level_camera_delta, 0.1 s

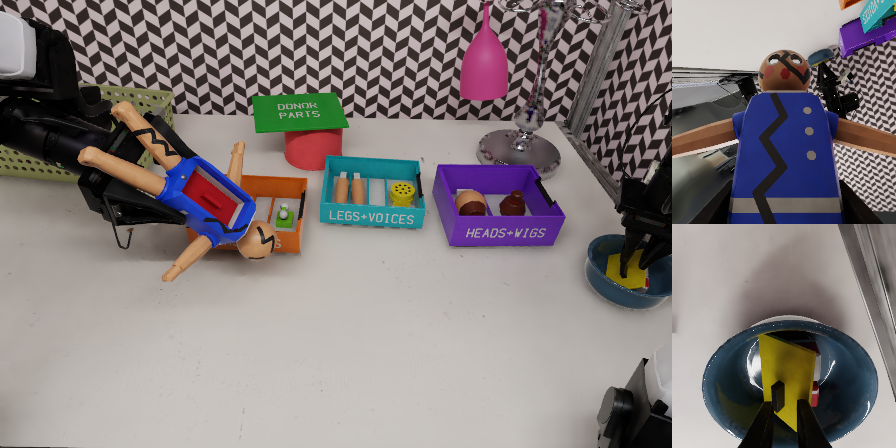R 404 421 444, 0 100 0, 89 0 -47, 17. L -150 314 417, 94 29 -20, 29 -33 90, 60. Camera 480, 2 65 76, 100 -3 0

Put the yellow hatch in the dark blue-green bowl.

R499500498499499501501 L500500500500500500459
